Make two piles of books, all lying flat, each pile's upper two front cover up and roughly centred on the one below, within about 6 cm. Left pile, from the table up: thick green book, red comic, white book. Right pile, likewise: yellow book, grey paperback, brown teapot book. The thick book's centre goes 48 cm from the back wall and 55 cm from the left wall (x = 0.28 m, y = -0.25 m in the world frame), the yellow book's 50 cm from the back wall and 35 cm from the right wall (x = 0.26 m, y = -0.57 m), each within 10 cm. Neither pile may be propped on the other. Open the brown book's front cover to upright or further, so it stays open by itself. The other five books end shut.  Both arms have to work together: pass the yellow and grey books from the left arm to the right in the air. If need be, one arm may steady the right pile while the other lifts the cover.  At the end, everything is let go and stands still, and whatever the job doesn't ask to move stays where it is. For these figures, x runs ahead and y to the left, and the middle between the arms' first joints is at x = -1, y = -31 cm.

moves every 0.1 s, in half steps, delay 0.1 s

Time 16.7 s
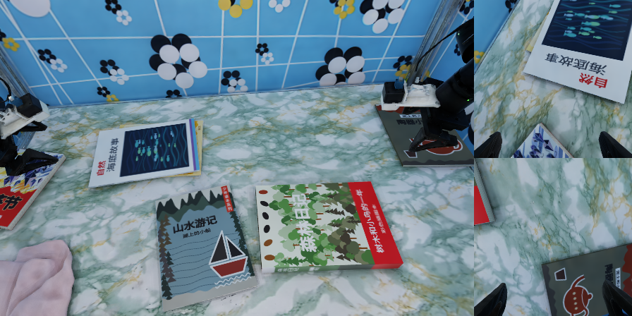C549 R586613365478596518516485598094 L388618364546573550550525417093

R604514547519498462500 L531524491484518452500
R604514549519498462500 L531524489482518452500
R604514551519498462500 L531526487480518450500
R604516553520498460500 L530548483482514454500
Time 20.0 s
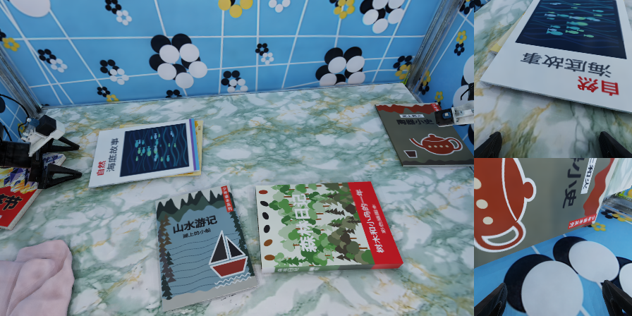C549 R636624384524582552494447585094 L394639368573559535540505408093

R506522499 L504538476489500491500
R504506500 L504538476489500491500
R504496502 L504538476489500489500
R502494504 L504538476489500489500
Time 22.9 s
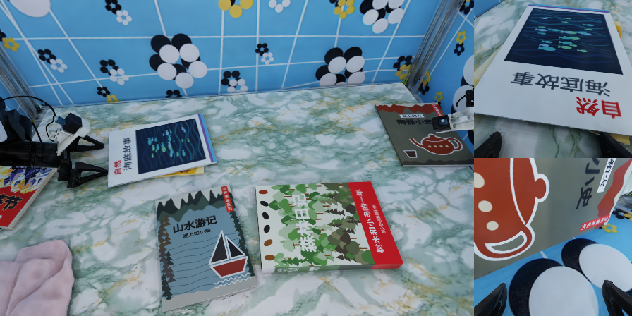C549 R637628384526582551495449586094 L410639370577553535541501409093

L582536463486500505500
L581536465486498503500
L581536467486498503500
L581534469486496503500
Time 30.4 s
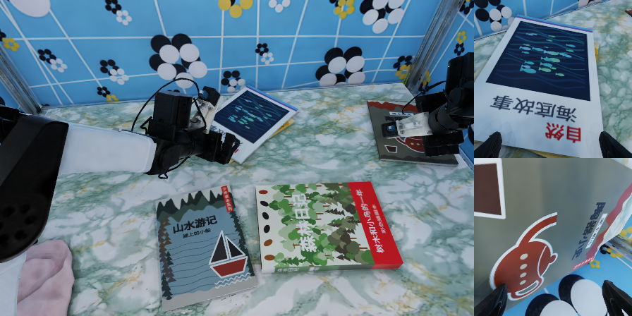C549 R609631383524582552494448585093 L482630379547558567585491447093

R535426493499506494500 L479484538501516490500
R534424501501506494500 L483484529503512492500
R507422517512508495500 L486486523503512494500
R478434526522512498500 L486486523503512494500
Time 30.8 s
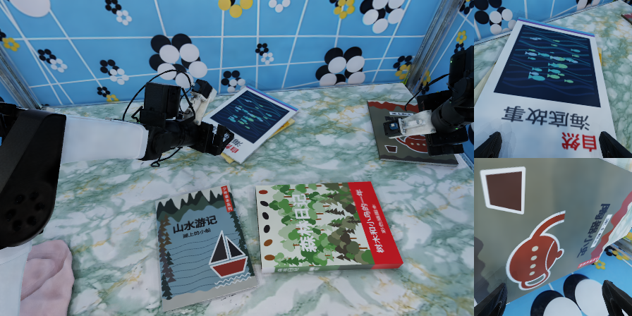C549 R608628380522586547495453588093 L480629383553557562581486443093

R453446530524514500500 L485486529505512494500
R463456529522512498500 L484486525505508494500
R463456533526516498500 L480488524504506496500
R469452535530520499500 L482486524505508494500
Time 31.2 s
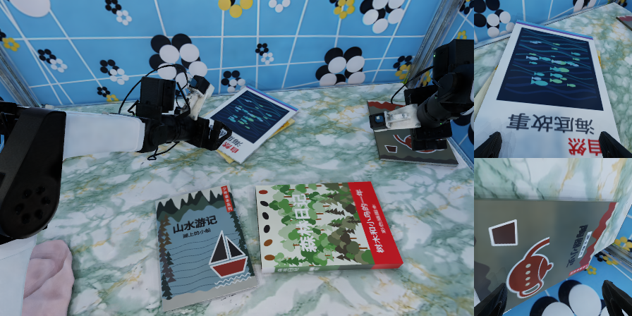C549 R597626381518585549499450587093 L479629386557556559578483440093

R458448538532522501500 L481484530505510494500
R472444540530520497500 L482486526505508494500
R468442541532520499500 L480488524504508496500
R468444541534522499500 L482488522505508494500
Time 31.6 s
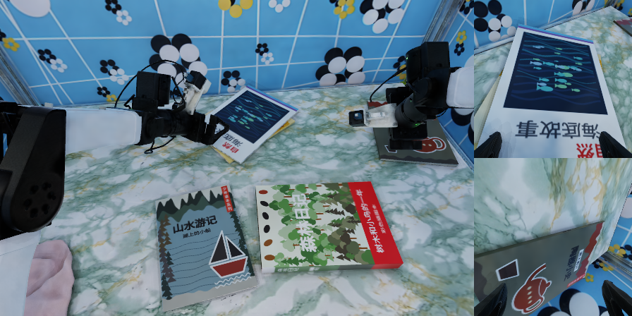C549 R587626383517584552505446584093 L477628390561555557576480438093

R456444542536524501500 L481486528505510494500
R470444540532520499500 L482488522504508496500
R468444541532520501500 L480488524504508496500
R468444543534522503500 L480488522503508494500
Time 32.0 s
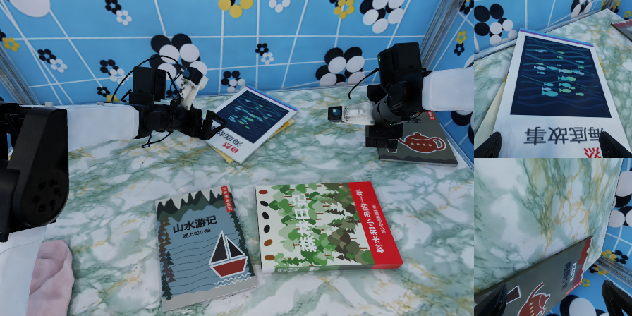C549 R575625384516581556510442581093 L476628393564554555573478436093

R454444548536524503500 L479488528503508494500
R466448545534520501500 L480490522505506494500
R464448549534520503500 L478490520502508496500
R463450553534522505500 L478490522503508494500
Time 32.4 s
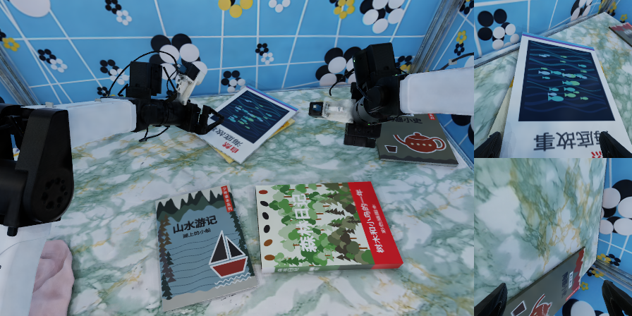C549 R564623385516578561516437576093 L475627396567553552571475434093

R451452558536524505500 L477488528505510494500
R463458553532520503500 L478490520505508494500
R459464551532522505500 L478494518502508496500
R461464551532524505500 L480494520503508494500
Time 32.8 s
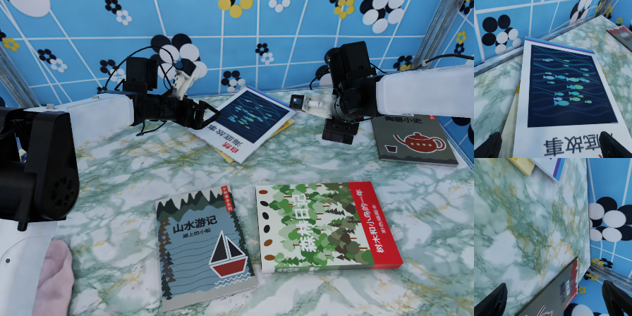C549 R554621388515574565522433571093 L473627399570552550568473432093

R449458558536526507500 L480492526503510494500
R461458553532522505500 L480494518503508494500
R459472551532522507500 L479504514500508496500
R463486551534524507500 L479512510500506496500
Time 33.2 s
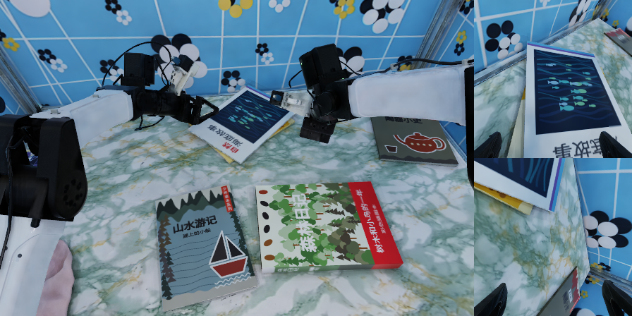C549 R543620390516571569528430565093 L472626403573550547566471430093

R463492553534524507500 L483512513502506496500
R478496546528518504500 L483518507502504498500
R498490542526516502500 L483518507504504498500
R518482544526516500500 L485518507506504499500
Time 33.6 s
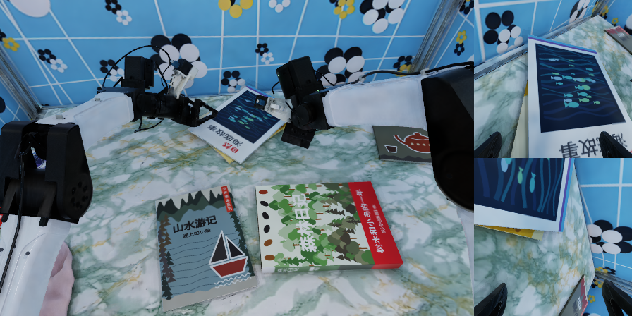C549 R535626391516569571533428562093 L471630403574550545564468430093

R520486542526514500500 L485518507508502499500
R523496538522514498500 L485518509510502499500
R525508534518512498500 L485518511510502499500
R525514530516512495500 L485522511510502499500
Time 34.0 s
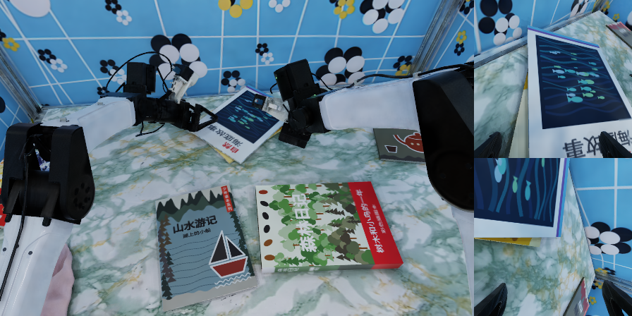C549 R534626393516566573535427558093 L471633403574551544563468430093

R528516529516512495500 L485530509508500499500
R526506528516512497500 L485520509510500499500
R528500527516512495500 L484524505506500501500
R526500524514512495500 L482528502500498500500
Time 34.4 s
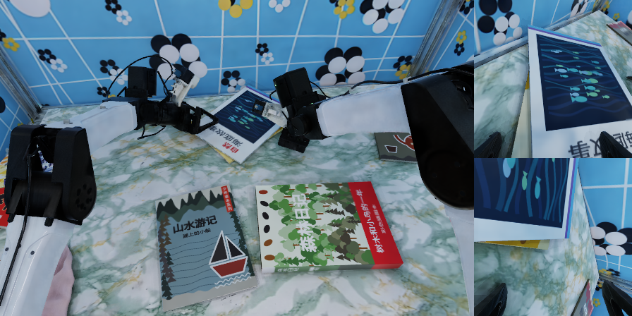C549 R534630393516566573535427558093 L472635404575549544563469429093

R526504522510512495500 L482534498
R528510521509512495500 L482540496496498502500
R528514519507510493500 L480546496494498501500
R529518517507510493500 L479550492490496501500
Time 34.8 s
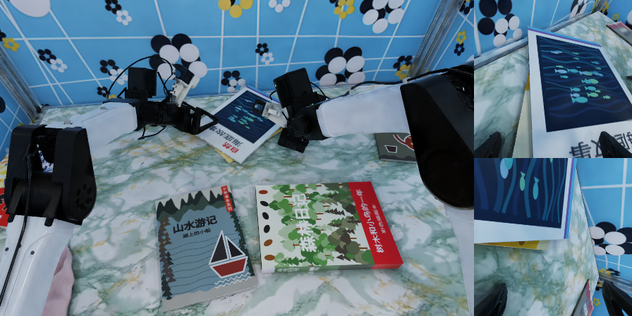C549 R534630393516565574535426557093 L472635404575548545562470428093

R529518517507510493500 L481550492490496501500
R529518517507510493500 L480550494490496503500
R529518515505510492500 L481550492490496503500
R529518515505510492500 L481548492490496503500
R523518510503508492500 L480550494490496503500
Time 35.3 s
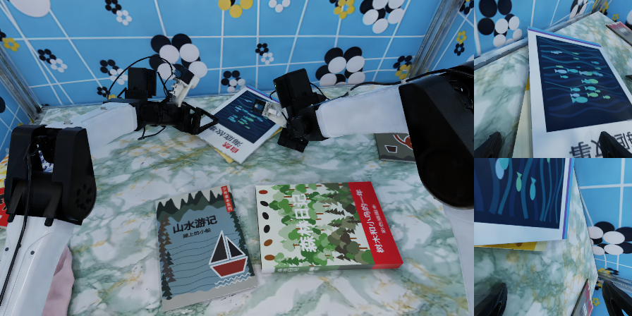C549 R534630394517564575536425556093 L472635404575548545562470428093

R521518508503506494500 L478550494490496503500
R519518508501506494500 L481548492490496503500
R519520508501506494500 L479550492490496503500
R519520508501506494500 L481550492490496503500
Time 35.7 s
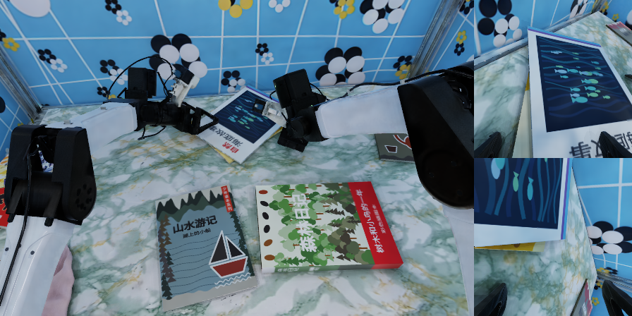C549 R535630394518563575536425555093 L472635404575548545562470428093

R519520508501506494500 L481550492490496503500
R520518506501506494500 L479550492490496503500
R520520506501506494500 L481550492490496503500
R520520506501506494500 L479550492490496503500
R520520506501506494500 L479550492490496503500
R520520506501506494500 L479550492490496503500
R520520506501506494500 L481550492490496503500
R518520504499504494500 L481550492490496503500
R518520502497504494500 L481548492490496503500
R516520499497504494500 L480548494490496503500
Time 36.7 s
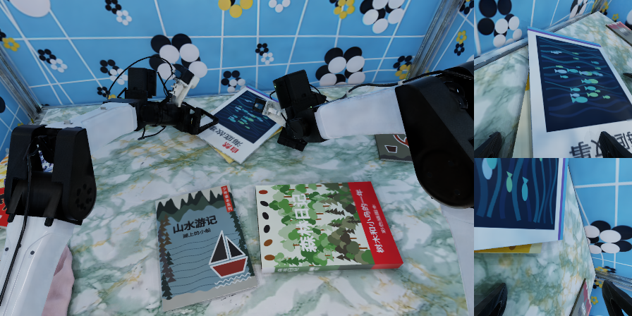C549 R535630395519562576536423553093 L472635404575548545562470428093

R516520499494502495500 L481548492490496503500
R516520499494502495500 L481548492490496503500
R516520499494502495500 L480548494490496503500
R514520499494502495500 L480548494490496503500
R514520499494502495500 L480548494490496503500
R514520499494502495500 L480548494490496503500
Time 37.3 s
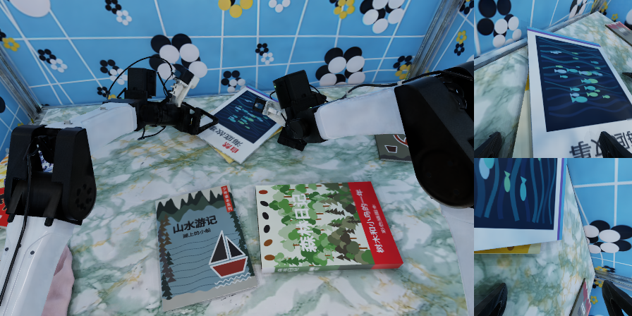C549 R535630395519561577536423552093 L472635404576548545562470427093

R514520499494502495500 L480548494490496503500
R516520499494502495500 L482546494490496503500
R514520499494502495500 L482546494488494503500
R514520499494502495500 L482546494488494503500
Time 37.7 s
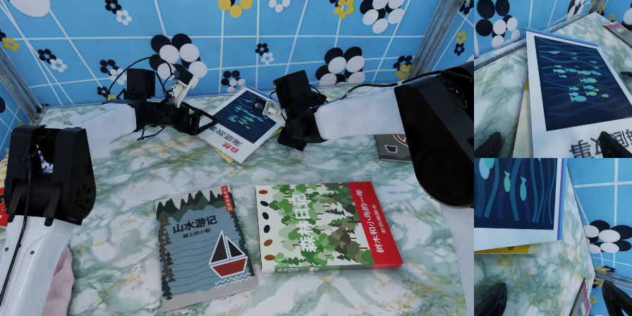C549 R535630395519561577536423552093 L471635404577547544561470426093

R514520499494502495500 L482546494488494505500
R510524499494500495500 L494552475486492505500
R506526501496500498500 L504556454482492504500
R502530500496498500500 L514558437478490504500
R498534500 L521560424468490503500
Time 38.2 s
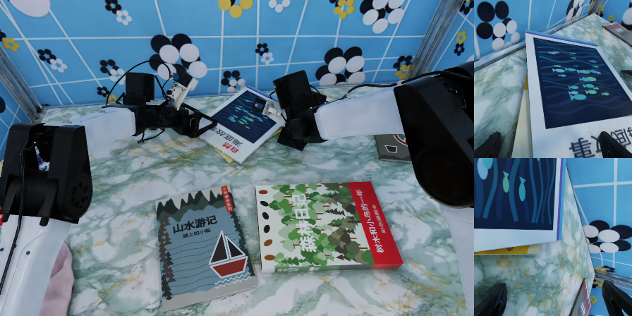C549 R535630395519561577537423552093 L471636402576545546561473425093

R498534498494498499500 L534560417468482503500
R500532496492498499500 L547560406466476503500
R500532496492498499500 L559560401466472503500
R499534494492498499500 L569560400466472501500
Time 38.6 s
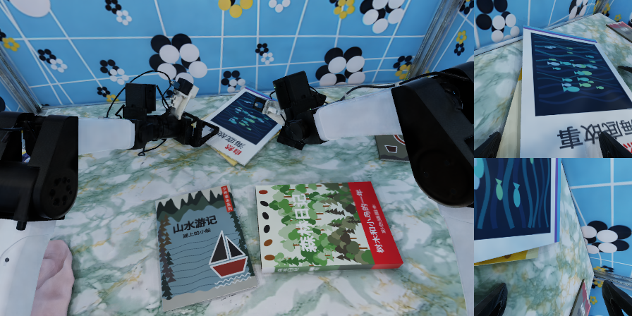C549 R535630396519559578537422550093 L473636395571546554568475431093

R514534503490492495500 L558560411466472499500
R529532513491488491500 L545564420466472499500
R528534519491480493500 L537564425466472499500
R528534523491474493500 L533564427466472501500
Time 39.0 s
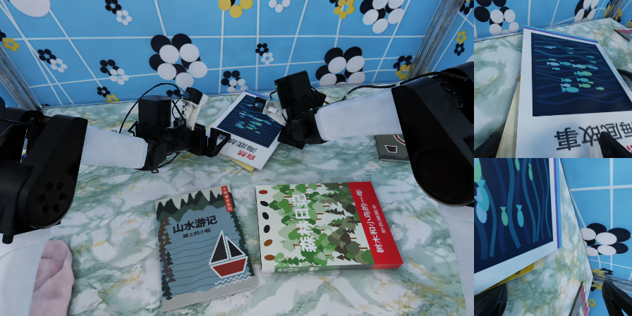C549 R535629397517559579535422551093 L478636388562546564578476442093

R520534522490470495500 L533564425464474501500
R510534519490468495500 L535564425466474501500
R502534518490466495500 L535562425466474501500
R498534518490466495500 L535562425468474501500
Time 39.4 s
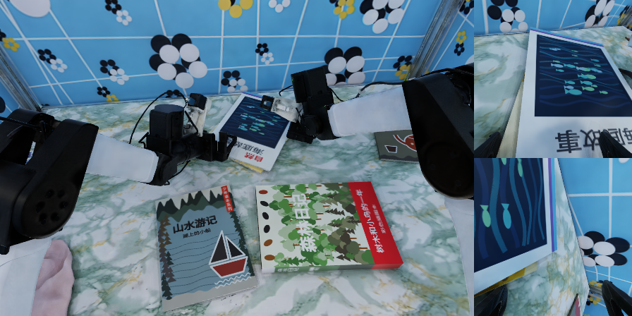C549 R539630402507559580528421555093 L482636384550545574587476456093

R494534520490464497500 L537562425468474501500
R492536521490464497500 L537560427468476501500
R488536519490464497500 L536560429470476501500
R484536519488462499500 L538558429470476501500
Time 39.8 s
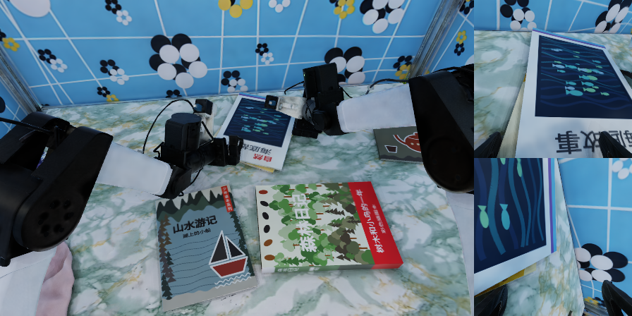C549 R539630407498559581520421558092 L485636382540545580592476468093

R483536515488462499500 L538558429470476499500
R479538512488460499500 L540556431472478500500
R477538510488460499500 L540554431472478500500
R473538510488460499500 L542554433474478502500
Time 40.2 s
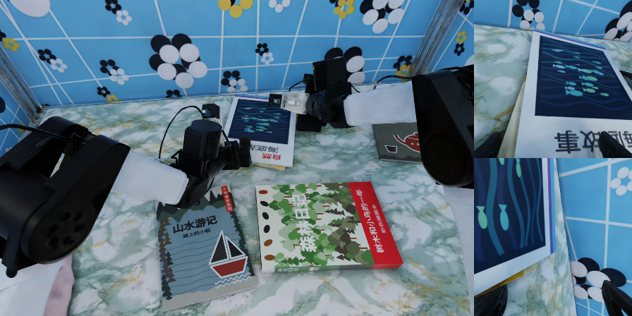C549 R538630412486559580512421560092 L488636379528545585595475482093

R471538507488460499500 L544552436474478502500
R471538505486460499500 L544550440476478502500
R474538500486466499500 L539550447476482500500
R476540496486470499500 L532548455478486500500
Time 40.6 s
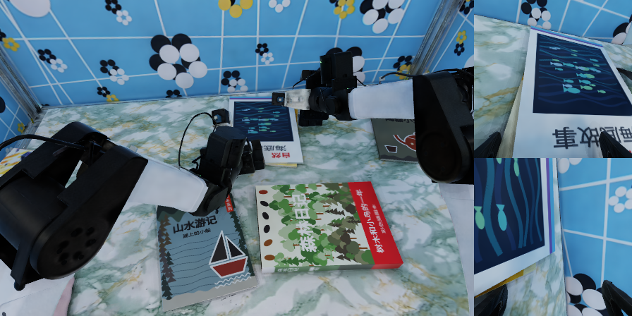C549 R537630417473558577502421561092 L494636374515546587597475497093

R481540488486478499500 L522550460480492500500
R483538484488484499500 L517550463482498500500
R486510475490488499500 L499516484488498501500
R489482467494490501500 L486480505496496500500
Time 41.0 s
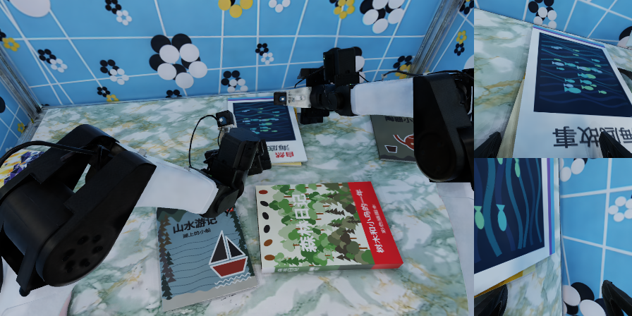C549 R536630418469559575498421561092 L495636374510547588596474503093

R491462463494490501500 L483458507
R491442463494492501500 L483438507
R492418475496494502500 L488416503
R493392487 L490392505
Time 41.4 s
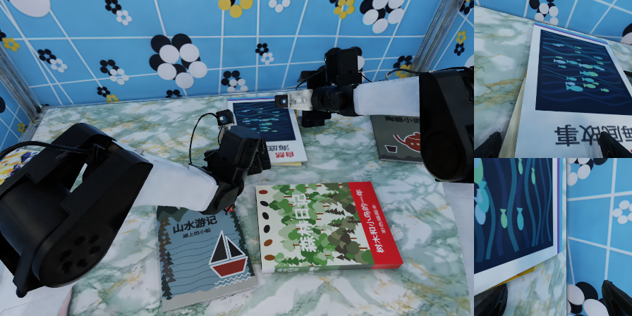C549 R536630413468562571497424565093 L494636373509551586597476504093

R490390497506494503500 L497390510507500493500
R489390507514494503500 L505390516513500489500
R489392513518496504500 L508400519515500487500
R489396515520496504500 L508408519517498487500
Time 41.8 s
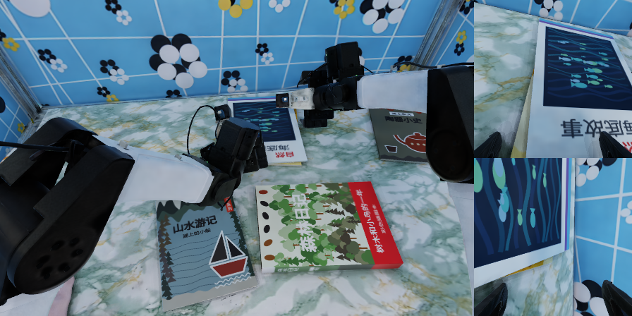C549 R537629410468568567496429570093 L492634372508556583598480505093

R488396517522496504500 L506408521517498487500
R488394519524496506500 L508404523519498486500
R488392519524496506500 L508404523519498486500
R488392519524496506500 L510402523519498486500
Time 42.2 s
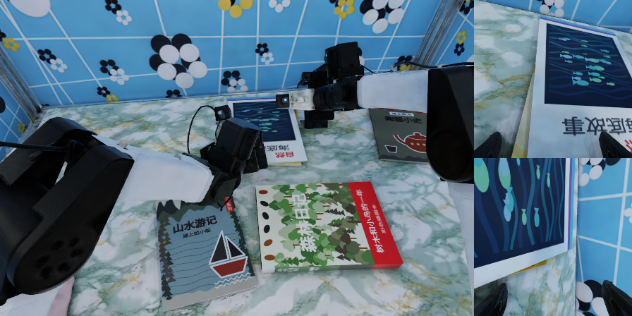C549 R537630410469569566496430571093 L492634371507557582598480505093

R488392519524496506500 L510402523519498486500
R488392519524496506500 L510402523521498486500
R488392521524496506500 L508404523521498486500
R488400519522496504500 L508404523521498486500
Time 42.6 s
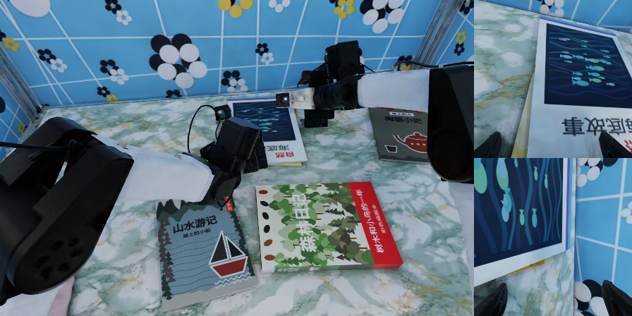C549 R536628410468568566496429570093 L492634371507557582598480505093

R490422517518496504500 L508404523521498486500
R493452511512496501500 L508404523521498486500
R495468508508498501500 L508404523521498486500
R495470508508498501500 L508408521519498486500
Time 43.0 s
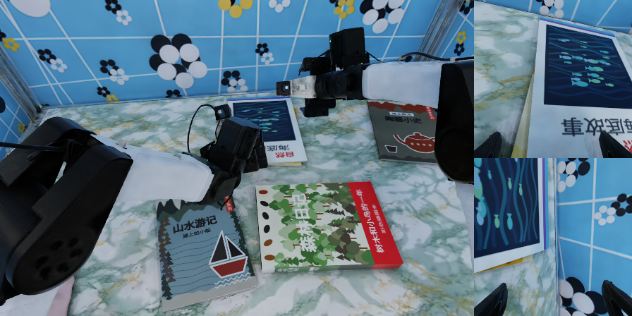C549 R536620412467564570497425566093 L492633371508557582598480505093

R495470508508498501500 L508424519517498487500
R495470508508498501500 L505452512511500491500
R495470508508498501500 L501482506504500496500
R495470508508498501500 L498496502
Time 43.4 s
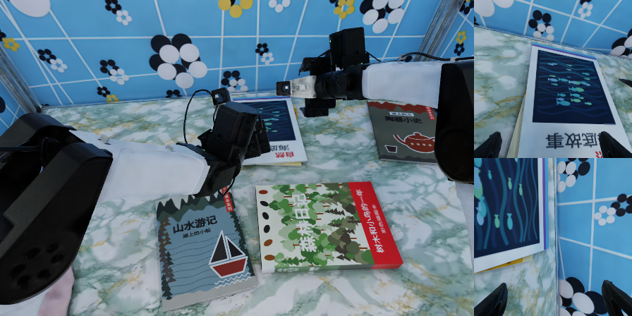C549 R536620412467564570497425566093 L493623374510550586597474503093

R495470508508498501500 L500496502
R495472506508498501500 L500496502
R498478504506500501500 L502496500
R498484502 L502496500
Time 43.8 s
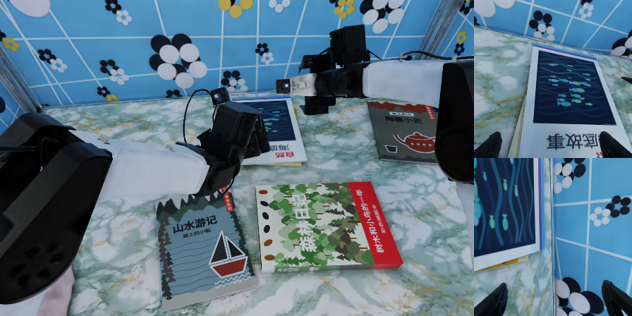C549 R535618412466562571496424565093 L493623374510550586597474504093

R498490502 L502496500
R498494502 L502496500
R498496502 L500496500
R498496502 L500496500
R527496490500502498500 L498488478500496504500
R554498479500504498500 L496480453497494508500
R579500465498508496500 L492474431493492511500
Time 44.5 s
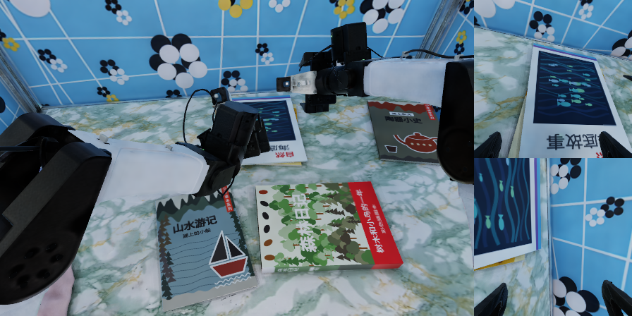C549 R536616412466562571496423564093 L492622374509550586597474504093

R569506474498508496500 L493484439493492511500
R576510477496508496500 L494502429493494511500
R575516473496506496500 L485526416491492515500
R584526459493508493500 L477540398486492517500
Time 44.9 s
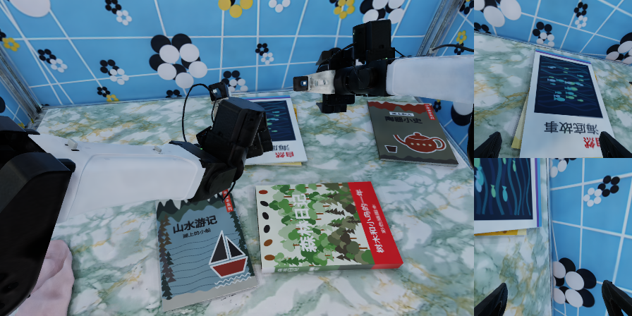C549 R546614408469562572497423564093 L492615366506549587597476507093

R565520470494506495500 L485526422491494513500
R569514472494506495500 L487514425493492511500
R569516468494506495500 L483512422495492510500
R582522457492508495500 L478522404493490513500
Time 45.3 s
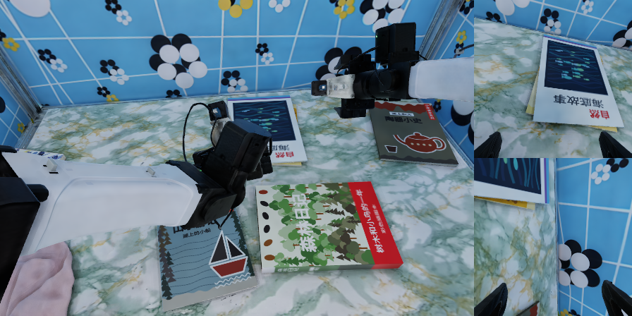C549 R557614404473564572497425566093 L491617354502552585598480509093

R567522466492506495500 L483522422493494511500
R569522466492506495500 L481520424493492513500
R567524464492506495500 L475522419493490513500
R579530453490506495500 L470524403493490515500
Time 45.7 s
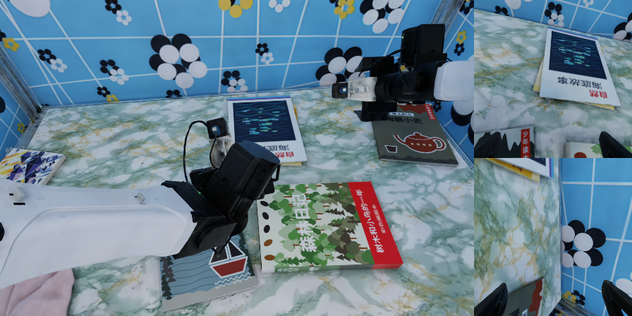C549 R568614400478565573498425566093 L491617343500554584598482511093

R564526462490506497500 L479522422495492514500
R568526462490506495500 L475522423495492516500
R568528458490506497500 L469524421495490516500
R579534449486506497500 L465526402492488519500
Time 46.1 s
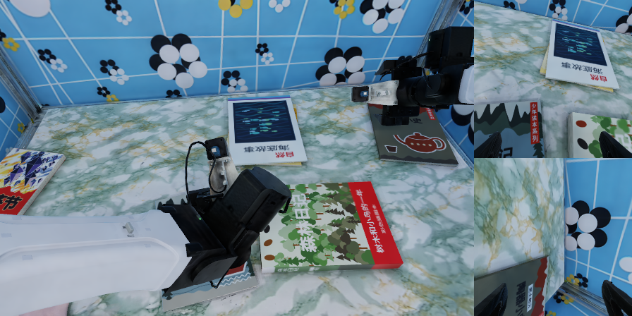C549 R579614396482566573499426567093 L490617331497555584598484513093

R562532457488504497500 L471522421492492517500
R564532458488506497500 L467522423494490518500
R563534451486504497500 L459526418494488520500
R573536446484506497500 L456526406494488522500
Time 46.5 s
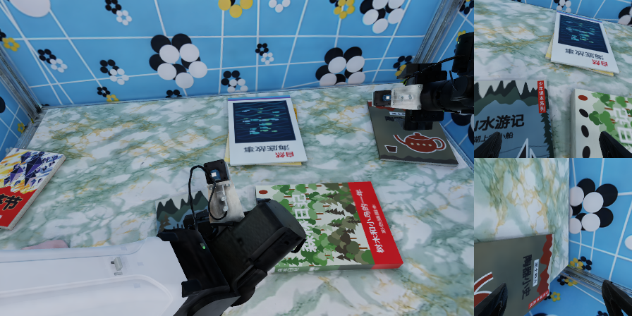C549 R590614392486567573500426568093 L490618320495556582598487515093

R556534455486504499500 L463522422494492520500
R560534453486506499500 L457520424496490520500
R561536449486504499500 L451520419496488522500
R573536442484506499500 L450520405496488524500
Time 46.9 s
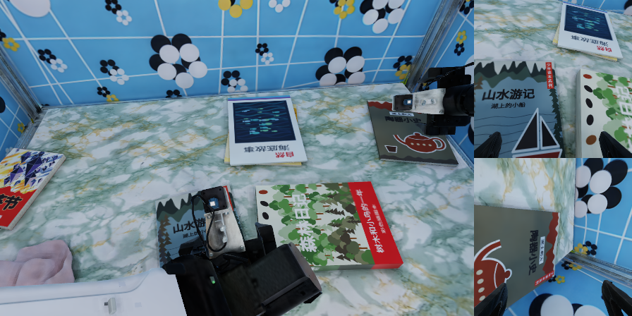C549 R601614387491568572500427569093 L489619308492558581598489518093

R557534451486504501500 L458516426498492522500
R559536451486506501500 L456512432500490522500
R557538451486504501500 L458512430500490522500
R567538446486506499500 L457516416500490524500
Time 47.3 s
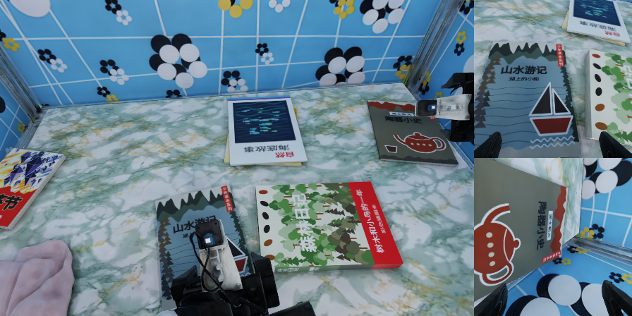C549 R612615383495570571501429570093 L488621296489561579597491521093

R550536454486504501500 L460518432500492526500
R548552456488504501500 L456546456502492526500
R544570458488500503500 L456568472502492524500
R546582458488500503500 L460584474502496524500
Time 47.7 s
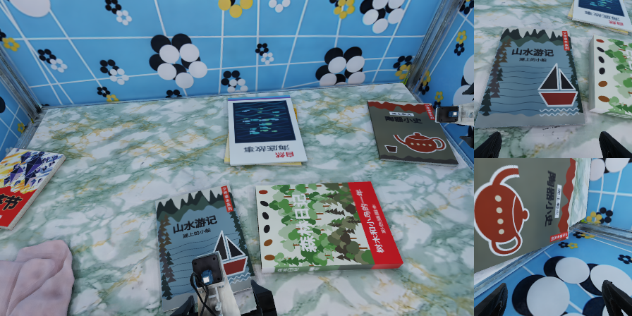C549 R622615378499571570502430571093 L487623286486561578597493523093

R535582465488500505500 L462570479502498524500
R518584474487500507500 L469552485502500520500
R498582480487500507500 L475540492503500516500
R494586479485500509500 L472542494502502518500
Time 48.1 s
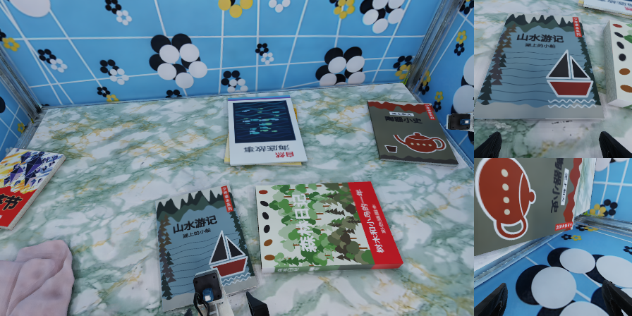C549 R628617376500570571500429570093 L486631284482561577596495526093

R496590478485500509500 L468546493500502520500
R496586482487500509500 L468546493500504520500
R496584480487502509500 L470544493500504520500
R498578480487502509500 L468538493500504522500
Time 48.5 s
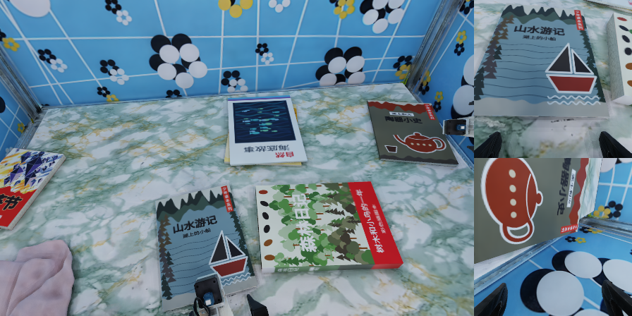C549 R627622376500571571500429571093 L486636284483561577596493526093

R498576480487502509500 L467536491498502522500
R498574480487502509500 L465534489496502524500
R496574480487502509500 L463532489496502524500
R494580473483502511500 L463528489496502524500
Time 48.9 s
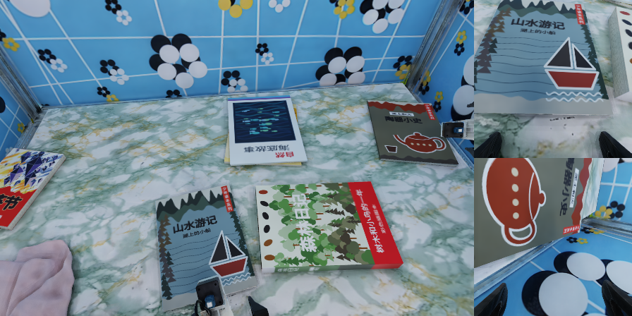C549 R627623376500570571500429570093 L487638284484561577596493526093

R493586469481502510500 L463528489496502524500
R493588467481502512500 L463528489496502524500
R493588465479504512500 L463528491496502524500
R493580469481504510500 L463528489496502524500
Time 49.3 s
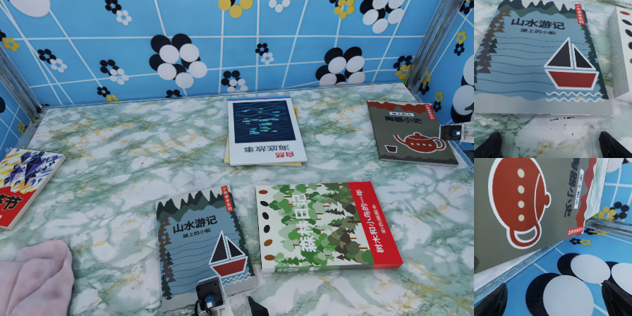C549 R627625376499571570500430571093 L487638284483561578596493526093

R495572471483504511500 L463528491496502522500
R495570471483504511500 L465526491494500520500
R497570472483504511500 L465526489494500520500
R497570472483504509500 L467526489494500520500
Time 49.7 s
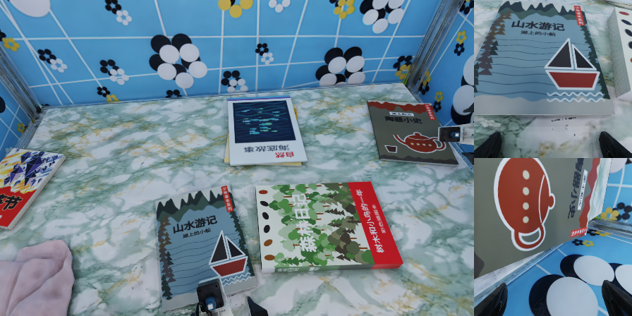C549 R627626375499572570500430572093 L486638284483560578597494525093

R497570472483504511500 L467526489494500520500
R497568472483504509500 L467526489494500520500
R497568472483504509500 L467526489492500519500
R497568472483504509500 L467526489492500517500
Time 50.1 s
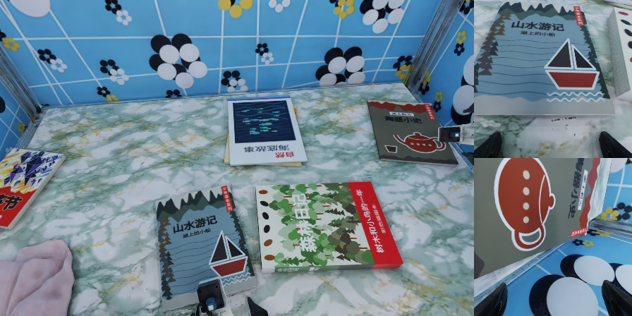C549 R627626375499572570500430572093 L486638284483559579597495525093

R497568472483504509500 L467526489492500517500
R497568472483504509500 L467526489492500517500
R498560476485504509500 L467526489492500517500
R502538482490502505500 L467526489492500517500
R500500500500500500500 L500500500500500500500
